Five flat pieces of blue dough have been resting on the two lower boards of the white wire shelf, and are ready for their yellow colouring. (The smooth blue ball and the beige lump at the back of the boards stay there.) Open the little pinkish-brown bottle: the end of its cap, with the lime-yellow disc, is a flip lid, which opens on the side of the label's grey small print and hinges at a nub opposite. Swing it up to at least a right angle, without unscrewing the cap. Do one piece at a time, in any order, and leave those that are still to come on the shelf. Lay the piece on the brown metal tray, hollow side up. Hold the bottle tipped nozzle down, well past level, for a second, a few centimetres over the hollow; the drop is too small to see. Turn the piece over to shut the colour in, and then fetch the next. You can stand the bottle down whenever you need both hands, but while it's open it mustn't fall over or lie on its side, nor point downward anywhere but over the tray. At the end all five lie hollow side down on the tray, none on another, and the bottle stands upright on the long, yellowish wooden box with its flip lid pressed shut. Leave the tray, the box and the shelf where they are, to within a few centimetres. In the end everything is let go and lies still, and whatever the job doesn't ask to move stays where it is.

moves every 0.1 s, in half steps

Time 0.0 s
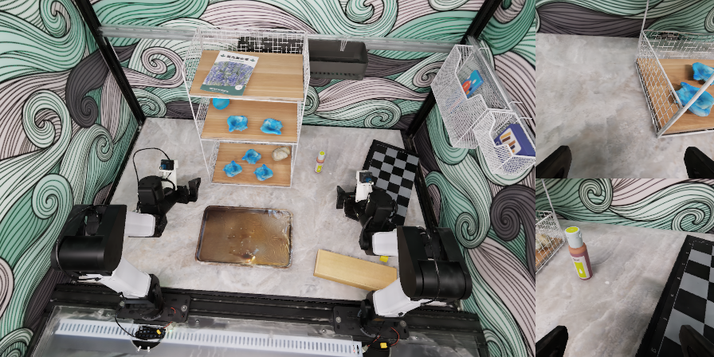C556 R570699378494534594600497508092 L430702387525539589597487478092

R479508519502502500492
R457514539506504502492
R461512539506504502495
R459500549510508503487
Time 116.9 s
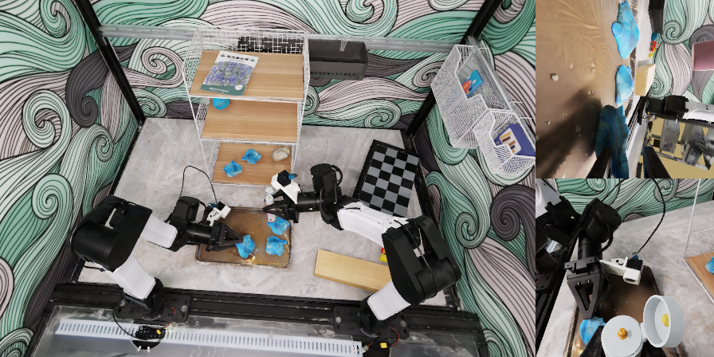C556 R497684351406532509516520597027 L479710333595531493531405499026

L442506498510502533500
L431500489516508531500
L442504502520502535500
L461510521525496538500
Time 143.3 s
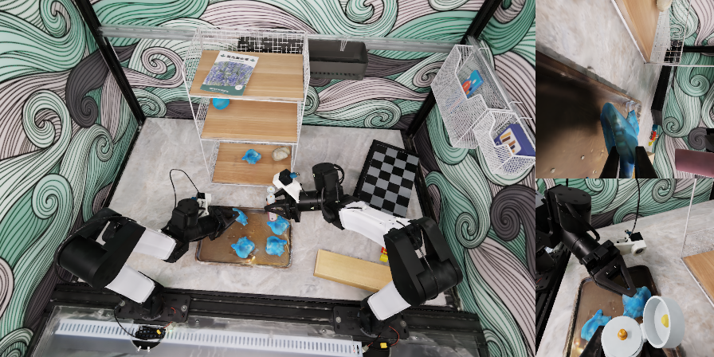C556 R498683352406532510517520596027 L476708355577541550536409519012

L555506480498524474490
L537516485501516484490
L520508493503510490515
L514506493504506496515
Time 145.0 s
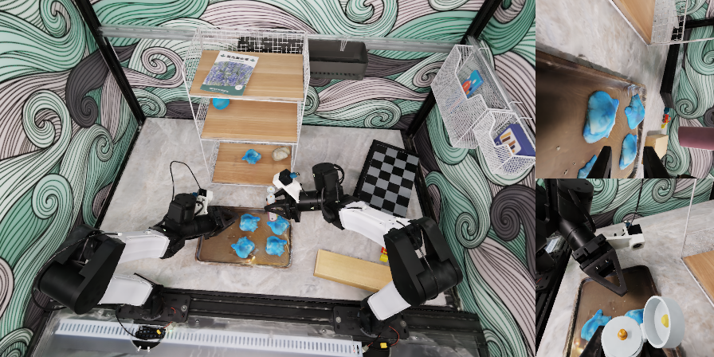C556 R498683352406532510517520596027 L474705351578547542548413509026

L467530570528504552500
L465524579534504552500
L465522583536502552500
L468522586538502554505
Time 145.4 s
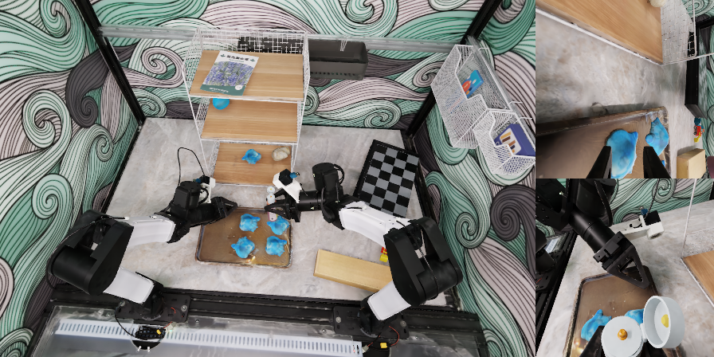C556 R498683352406532510517520596027 L471708364567556548567426492026

L470518590538502554505
L476516594540500551500
L481514598540500551500
L489514599540500551500
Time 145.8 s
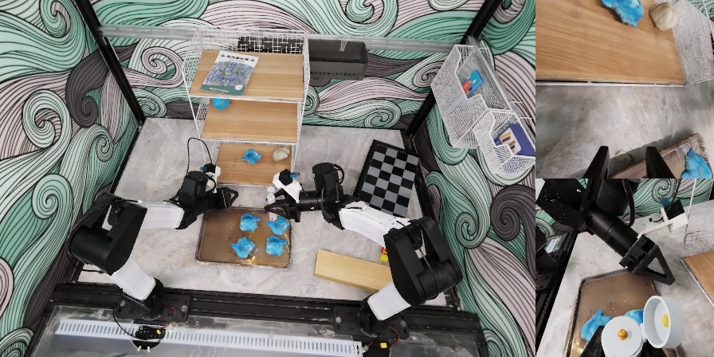C556 R498683352406532510517520596027 L470710377556560557581445479030

L497510604541500549500
L499502578535500538500
L507502574532500536500
L509502572530500534500
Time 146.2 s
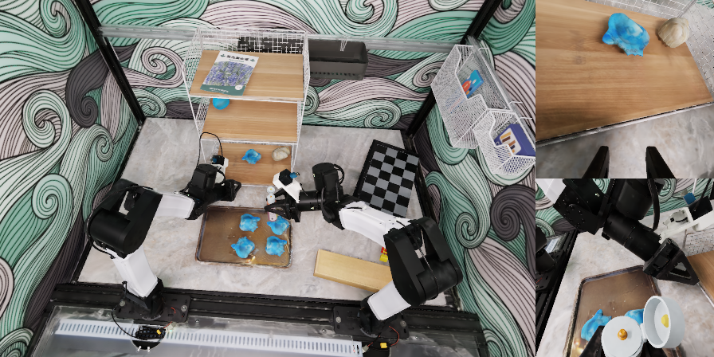C556 R498683352406532510517520596027 L472712389547559565588464470030

L513502577530500532500
L506500558522498525500
L501500548520496523500
L501500544517496521500
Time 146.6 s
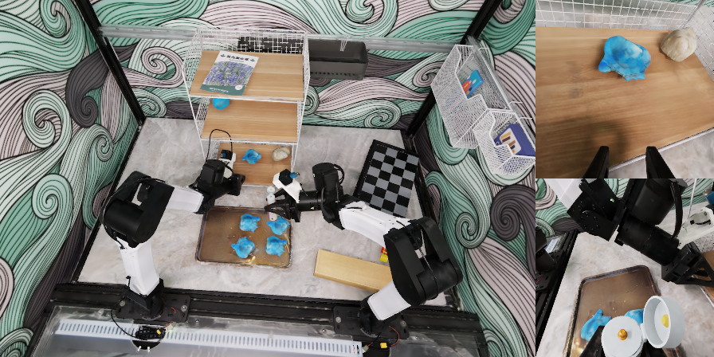C556 R498683352406532510517520596027 L475712396542557571591476465030

L505502544515498519500
L503504540513498517500
L500502534513496515500
L500502530511496515500
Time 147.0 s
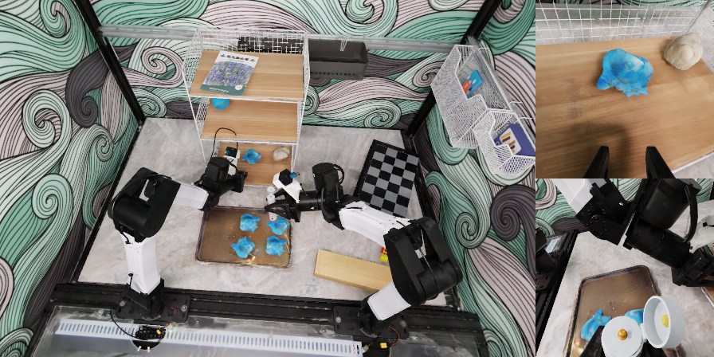C556 R498683352406532510517520596027 L476713401539555574592483464030

L502502528511496515500
L502502530509498513500
L500502530509498513500
L496504524507496512500
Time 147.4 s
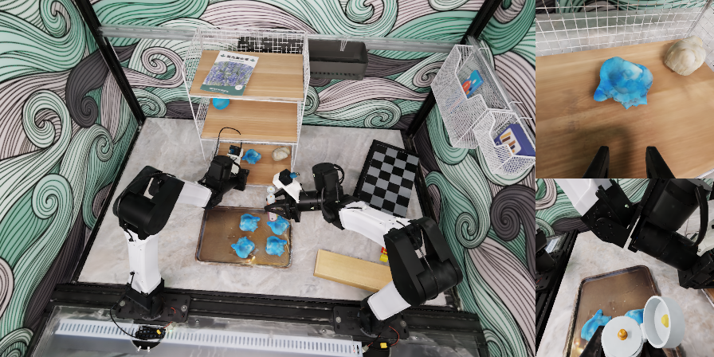C556 R498683352406532510517520596027 L478713403538554575592488462030

L495504516505496510500
L493504513505496508500
L495504510504496506500
L495504510502496506500
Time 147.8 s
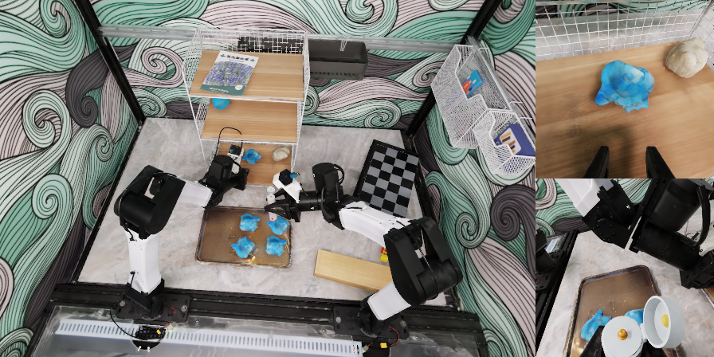C556 R498683352406532510517520596027 L478713404537553576592490462030

L495506510502496506500
L495504508500496506500
L496502506
hold
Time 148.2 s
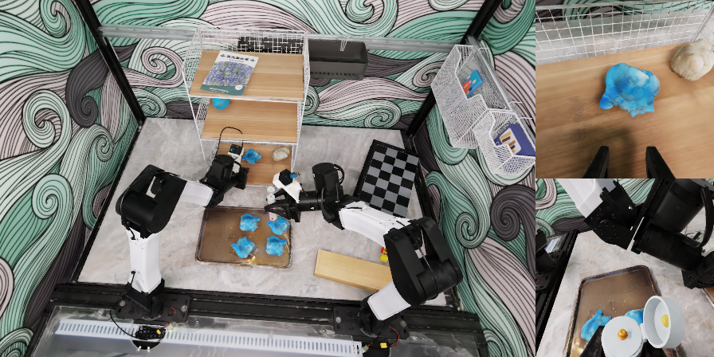C556 R498683352406532510517520596027 L477713406535553578593492464030

L498504498
L500506496
L500508496
L500506496
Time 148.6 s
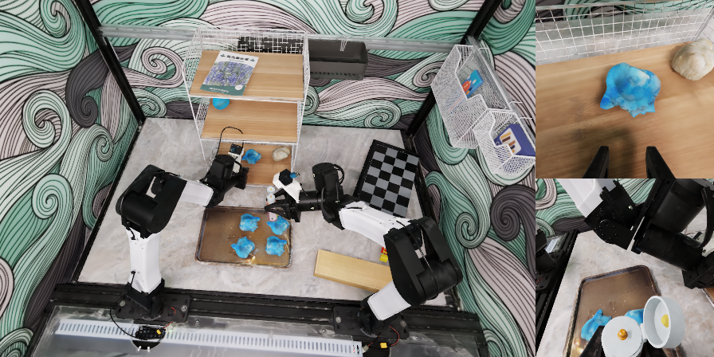C556 R498683352406532510517520596027 L477713406534553577593493464030

L500504498
hold
hold
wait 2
L500500500516526535500
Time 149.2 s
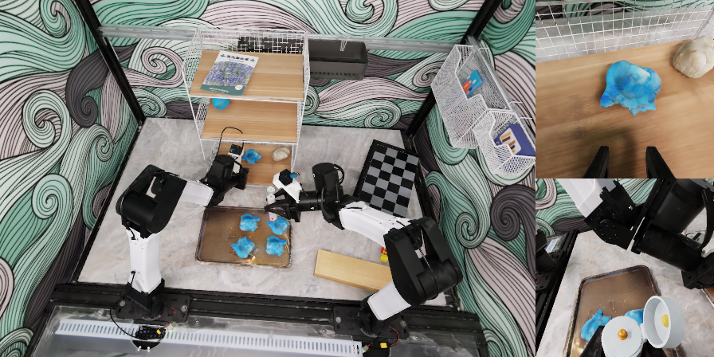C556 R498683352406532510517520596027 L477714405534554577593494463030

L500500500535550572500
L500500500549570603500
L500498500556580619500
L500498500559586626500
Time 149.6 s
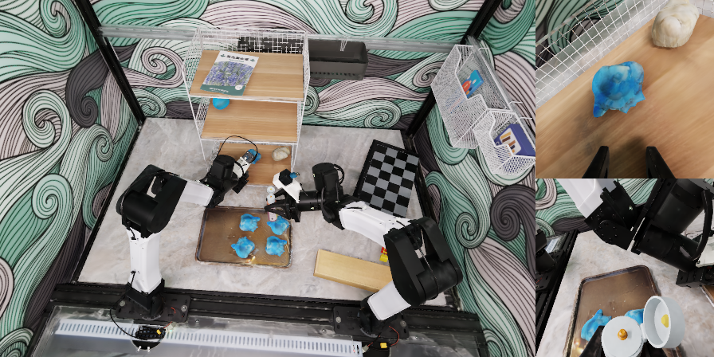C556 R498683352406532510517520596027 L477714405534554577575534443030

L500496500561588630500
L500496500563590632500
L498496500563590634500
L505496514547566597500
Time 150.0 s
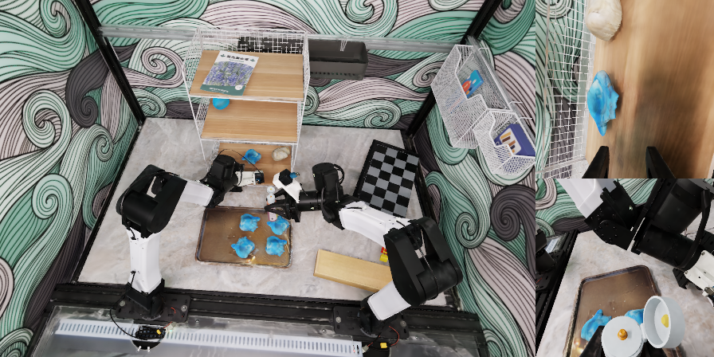C556 R498683352406532510517520596027 L477714405534554577509579440030

L510498525528540560500
L514496535516520529500
L514498535507510514500
L510502529503504508500
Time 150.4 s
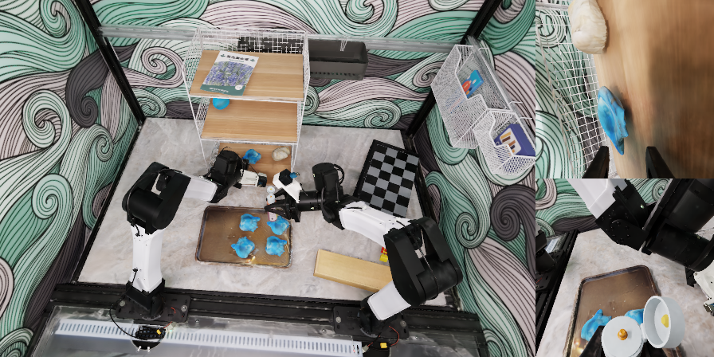C556 R498683352406532510517520596027 L480713411535552578479585452030

L508504526
L505506522
L505506520
L505504520
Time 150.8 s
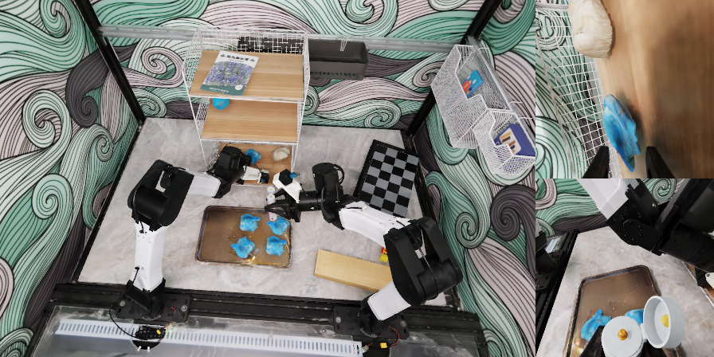C556 R498683352406532510517520596027 L482713414535553578478585452030

L505502520
L505500520
L503500520
L501506512498500498484
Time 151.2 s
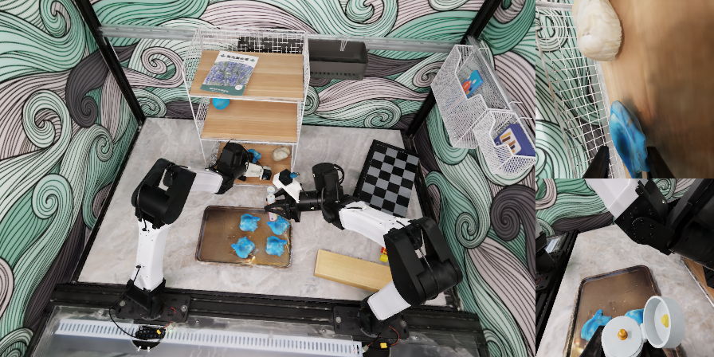C556 R498683352406532510517520596027 L483713418534553578478585452030

L496512502498500498484
L494514498496500498491
L494512498
L494508498498500498485
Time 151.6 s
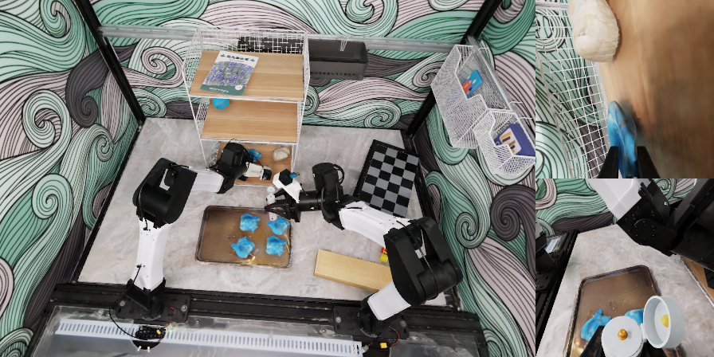C556 R498683352406532510517520596027 L484714418534553577477585452010

L494508498498500498485
L494506498498500498495
L494508498
L498508496
L500508496
L500504494
L500500494
L497480490506502496499
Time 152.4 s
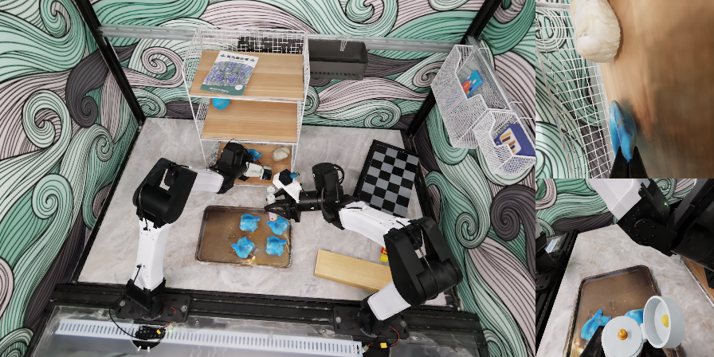C556 R498683352406532510517520596027 L484713418535553578478585452002

L495462484512502493499
L495462486512500493499
L497460490508500495499
L500462500508500495499
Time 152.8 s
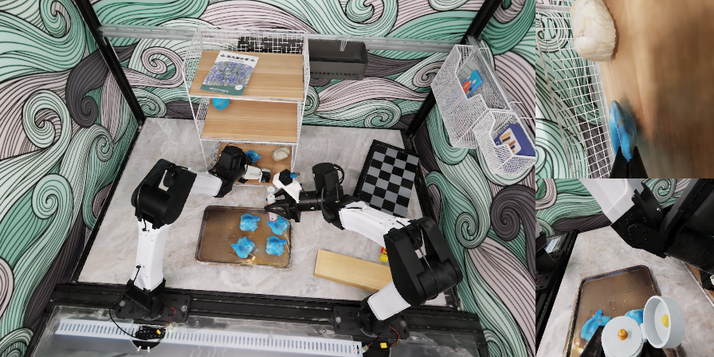C556 R498683352406532510517520596027 L483714416536551578478586454002

L500460500508500495499
L500460500508500495499
L500460500508500495499
L502462504508500495499
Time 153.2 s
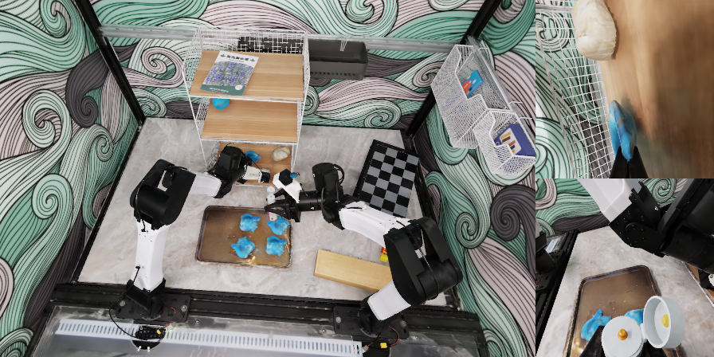C556 R498683352406532510517520596027 L483713416536550579479586454002

L502466506506500496499
L502474506506500498499
L502486504
L500494504
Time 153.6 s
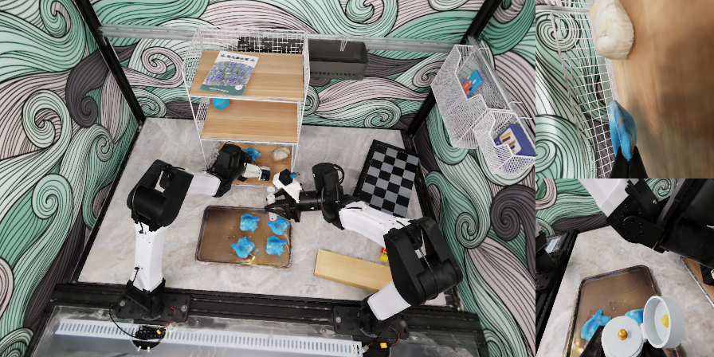C556 R498683352406532510517520596027 L483709416536548580480588456002

L500496504
L500496504
L502498504
L500496504
L500496504
L500496504
L502496504
L502496504
L500496504
L500498504
hold
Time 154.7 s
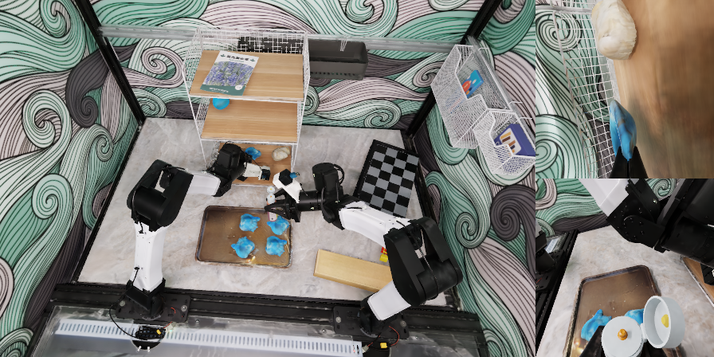C556 R498683352406532510517520596027 L483709416537548580480588457002

hold
hold
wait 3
L486502471498502500499
L474502444
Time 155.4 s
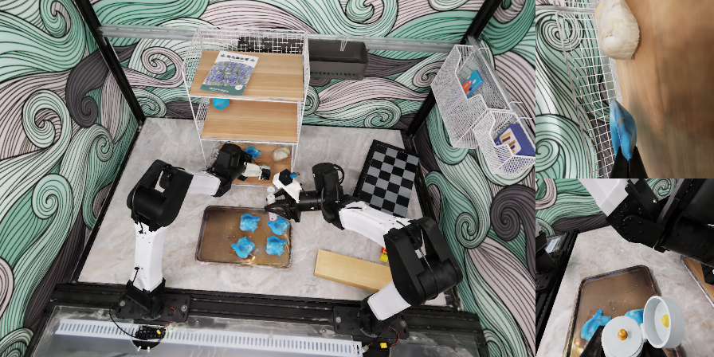C556 R498683352406532510517520596027 L483709415537548580480588457001

L474502446
L474492440498504500499
L474484438502506500499
L464488416500508500499
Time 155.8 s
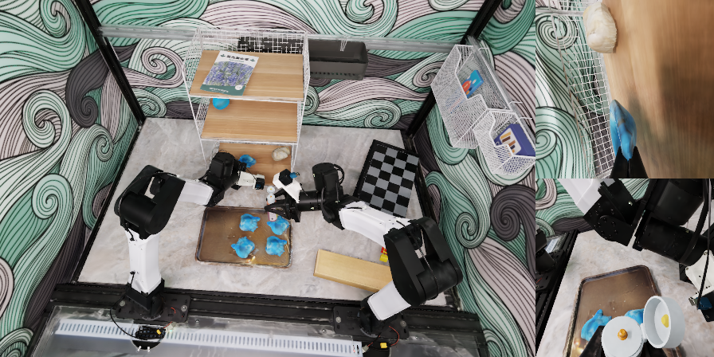C556 R498683352406532510517520596027 L478709407536549579479587456001

L464492412498508500499
L464492412498508500499
L464494414498508498499
L476498439498508498499
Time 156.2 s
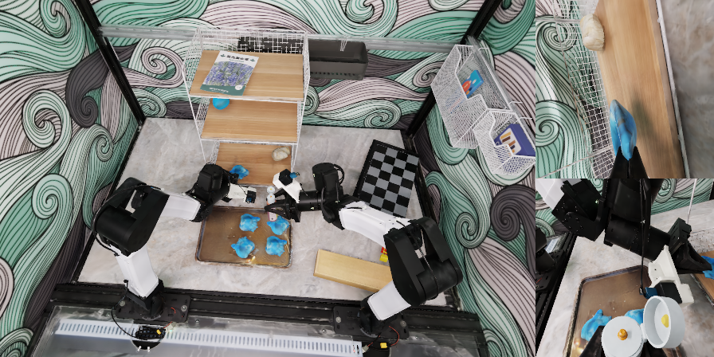C556 R498683352406532510517520596027 L472707392539550578477587456001

L476500437498508500499
L475502430496510500499
L468506410494512502499
L469506404492516503499
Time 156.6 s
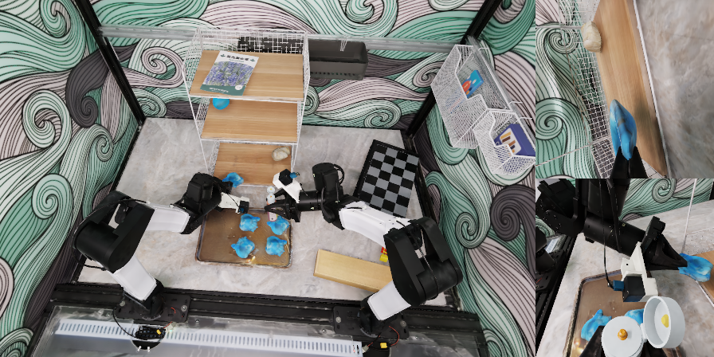C556 R498683352406532510517520596027 L467704382541549577476587458001

L471512404488518505499
L471522398484520507499
L481530421484516507499
L482538417481520509499
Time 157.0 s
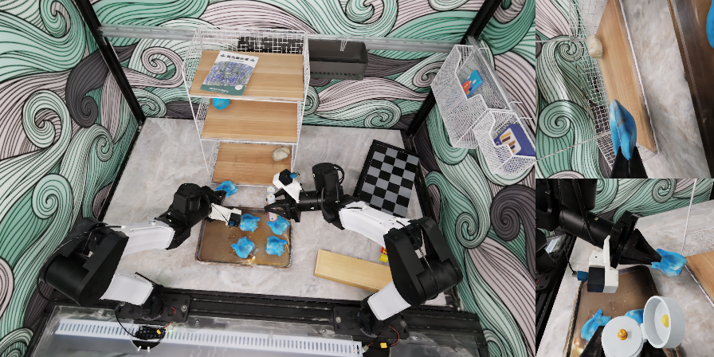C556 R498683352406532510517520596027 L464701371546548574472588460001

L482542407479524509499
L477542389477528512499
L480556385475528512499
L483578389473530512499
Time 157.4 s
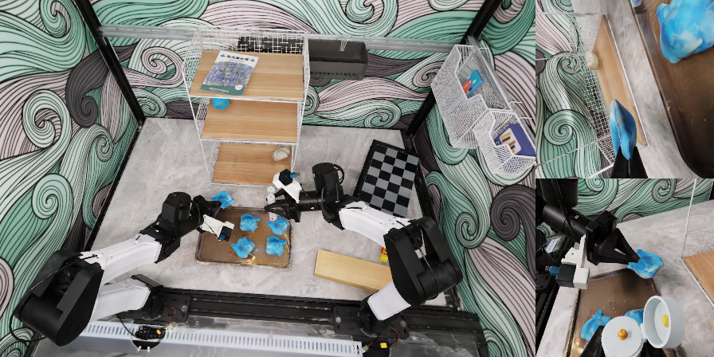C556 R498683352406532510517520596027 L461700360552550569466586462001

L486584409473524512499
L490586435475516510499
L497572458482510505499
L500562470486508503499
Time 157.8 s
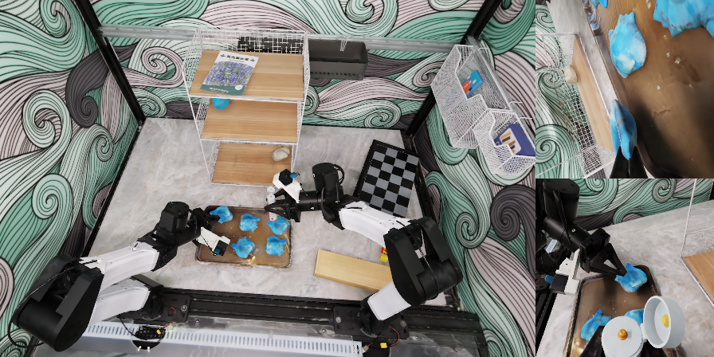C556 R498683352406532510517520596027 L459710353554558561460581458001

L500552476490506501499
L503536482494506498499
L503532484496504498499
R476508498496492496490 L501534482494504498514
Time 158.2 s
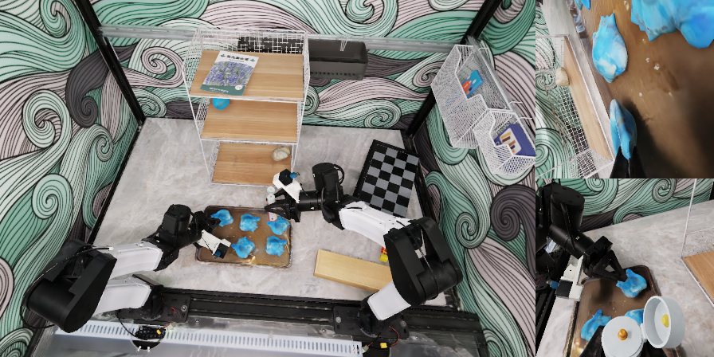C556 R498683352406532510517520596027 L460714353554559560460581458002

R452518495491482491490 L499536480494504500513
R427526495487474485490 L499530480492504501510
R419532493487470481490 L498528476492504501500
R439530490489476483490 L496528474490504501500
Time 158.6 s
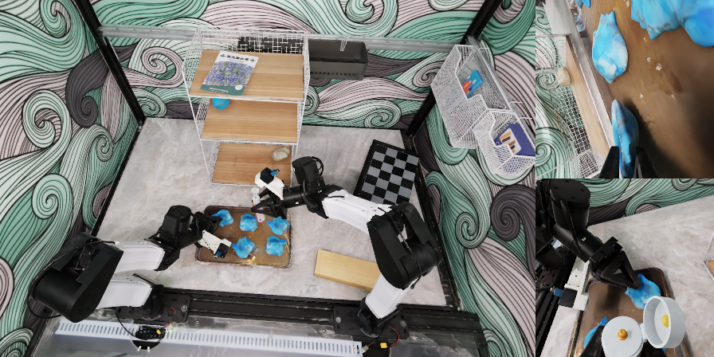C556 R486686352408538496506524597027 L460714353555556562460583460013

R441536486487476481490 L490528467488504503505
R439540486485474479490 L483528457486504503505
R443536490487476481490 L481528455486504503500
R443540488483478481490 L479530451484504503505
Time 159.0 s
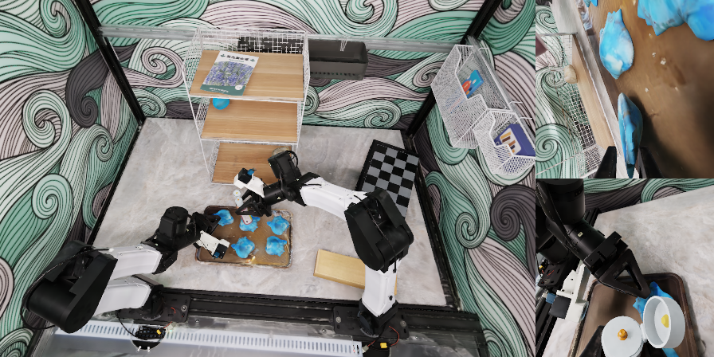C556 R475690351412545482496529595027 L459712353555554564461584462019

R443544484479482479490 L476536447480506505505
R443542488479484479490 L478540447480506505500
R441548488471494480490 L476538443480506505500
R443550494464504478490 L476542439478506505500
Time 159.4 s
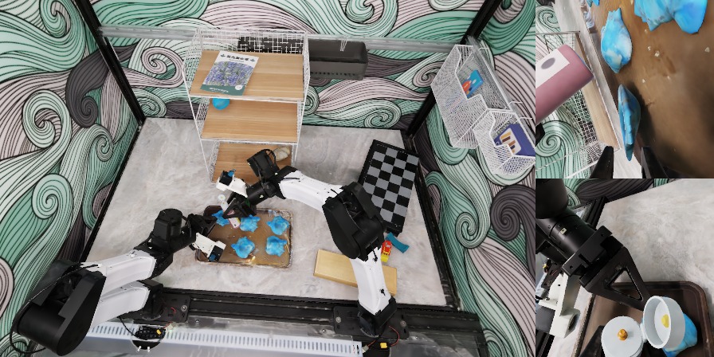C556 R466694350417548472491537592027 L456710351555553564461585463023

R462542499469508482490 L480542445478504505500
R464540502469514482490 L480540443474506506506
R468534504469518484490 L478542441472506506506
R468528508475516488490 L478538443474504506500
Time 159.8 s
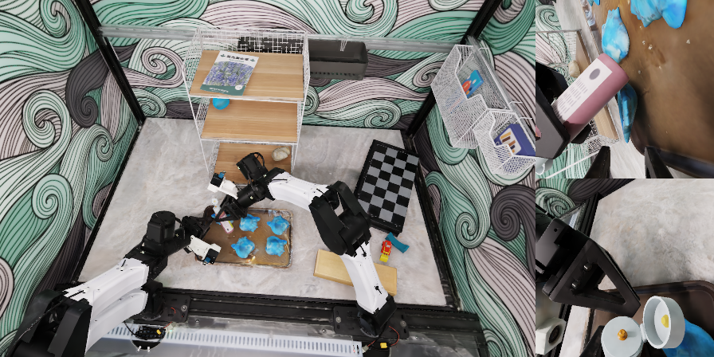C556 R459701349420550468499552585027 L453708348555553565461585464028

R476520508467520486490 L482536443474506506500
R487512509463524484490 L484540441470506506500
R493504509461526485490 L482536445472506506500
R495504508465524484490 L485532451474506506500
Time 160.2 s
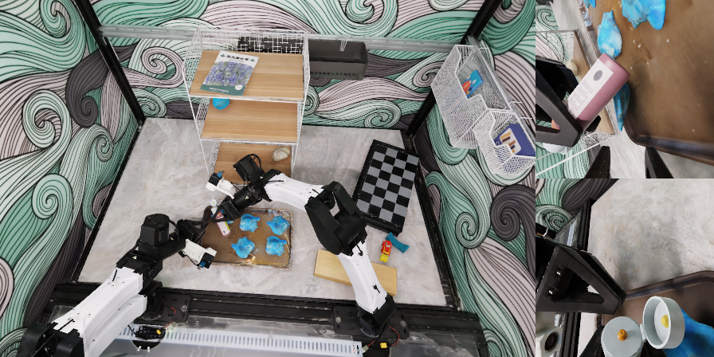C556 R458702349420551468512566575027 L450707344554555564460583462028

R495504508469522486490 L489528455476506504500
R495504508471520488490 L491526457476506504500
R495504508471520488490 L493522456478506503500
R494504506471520488490 L493522458478506501500
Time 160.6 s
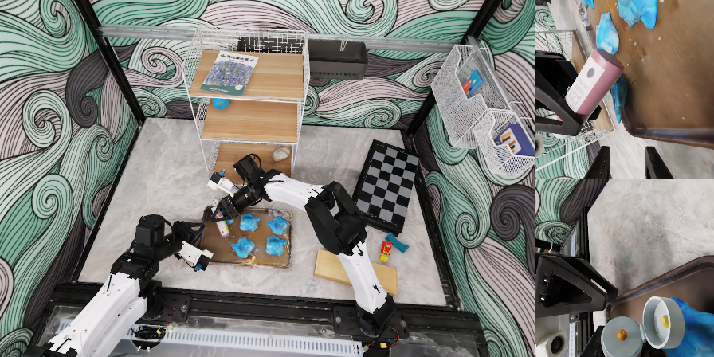C556 R457702349420551468523575563027 L448706342553556563459582461028

R494504506479514491490 L495524462480506501500
R494504506449534479490 L498528466480506501500
R494504506418552467490 L502528470480506499500
R494504506391570455490 L504524474482506499500
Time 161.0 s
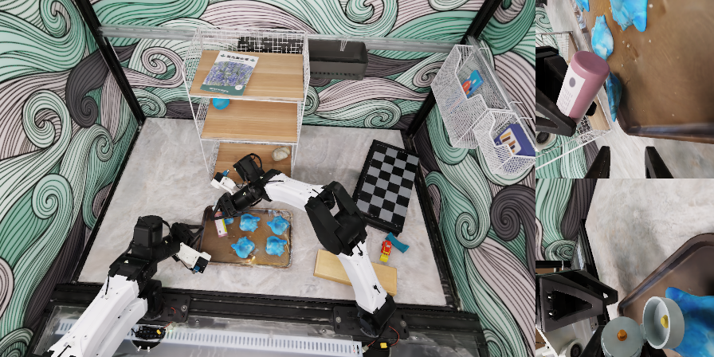C556 R457702349420551468539585536027 L447706341553558562458581459028

R494504506376578450490 L505522478484504499500
R494504506368582447490 L505522478486504499500
R494504506364584445490 L503520480486504499500
R496504506362586445490 L501516484490502499500
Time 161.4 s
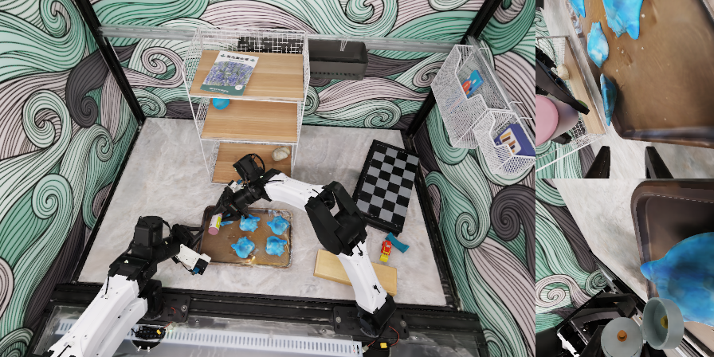C556 R457701350420551469559577474027 L447707339554560559457580457028

R496508504360586443490 L501512490492502499500
R498510504397564459490 L500506496
R498510504436540474490
R498508504467520486490
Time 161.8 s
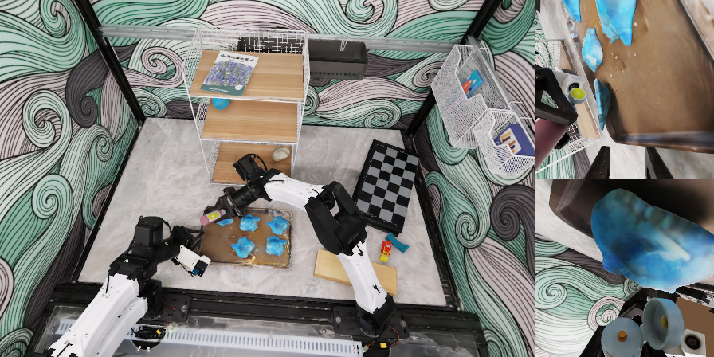C556 R457701350420550469552535422027 L448709338555562556458578454028

R498510504483510491490
R498510504492506495490
R498508504494504496490
R498508504
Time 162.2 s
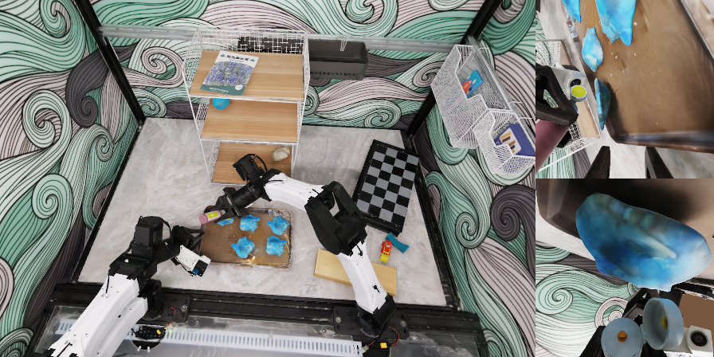C556 R457702350420551469550529418027 L448709338555562556458578454028

R498506502
hold
hold
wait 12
R500500500539476515490
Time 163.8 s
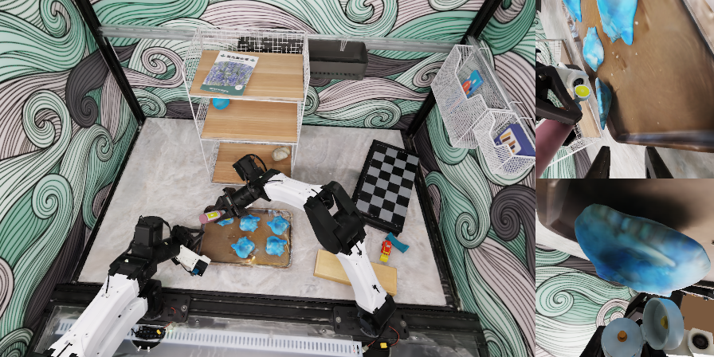C556 R457702350420551469550530419027 L448709338555562556458578455028

R500500500578452531490
R500500500609432543490
R500500500626422550490
R500500500634418553490
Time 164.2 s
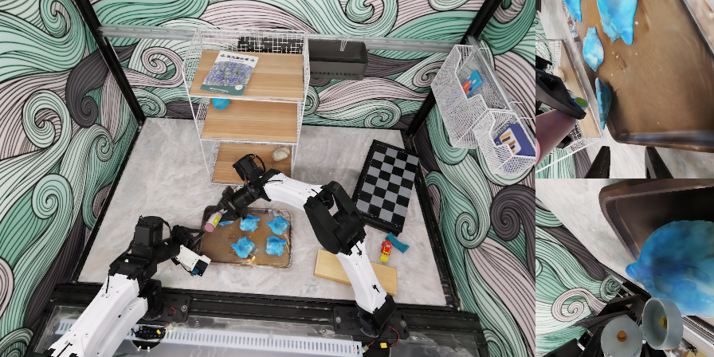C556 R457702350420551469560564452027 L448709338555562556458578455028

R500500500638414553490
R500500500640414555490
R500500500642412555490
R500500500640412555490
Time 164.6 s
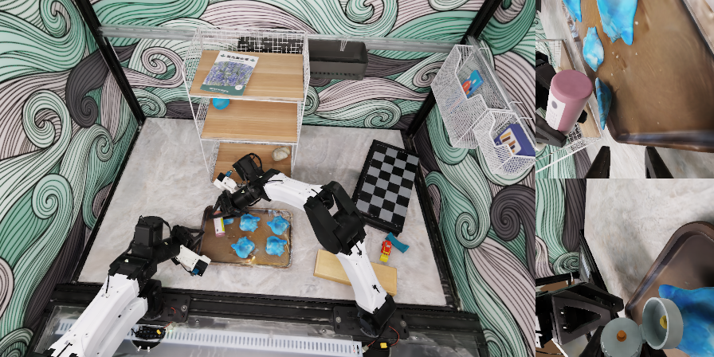C556 R457702350420551469545586526027 L448709338555562556458578455028

R500500500642412557490
R522480495603436541490 L515502515496494504507
R543462489564460526490 L528502530492488507507
R543462487533478514490 L526500530494486506500
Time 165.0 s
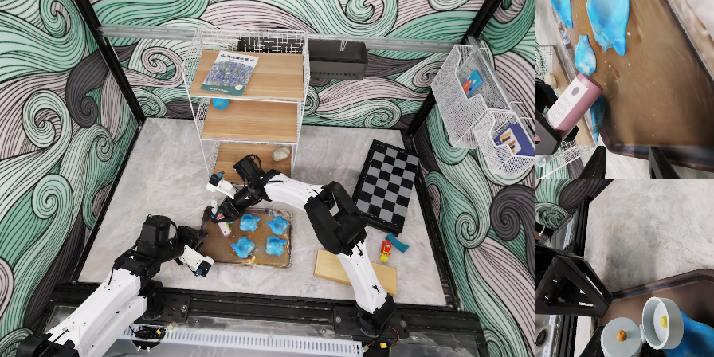C556 R459703349421552468509562578027 L451712337553567551454574450035

R557442490525492514490 L519482547500478506500
R570430499527502518490 L520468561506472504500
R574432499525508518490 L524464563506474504500
R567430514534512526490 L526474560502474504506
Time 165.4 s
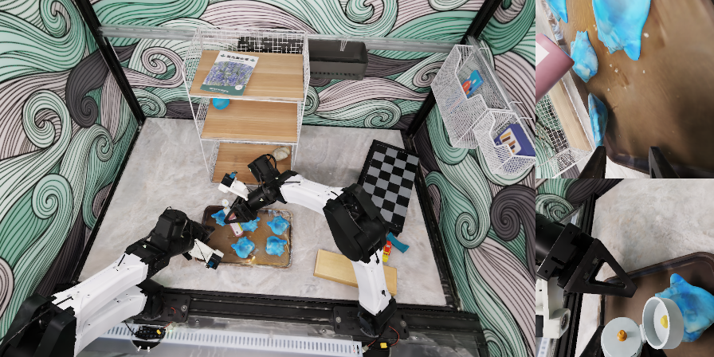C556 R469696347418551474507554584027 L455713342546572552454570445036

R557436520542516529490 L524476561502474504506
R560446522548520531490 L526476558504478502500
R558444530550522533490 L524478557506482498500
R556438534555524536490 L521484549508486497500
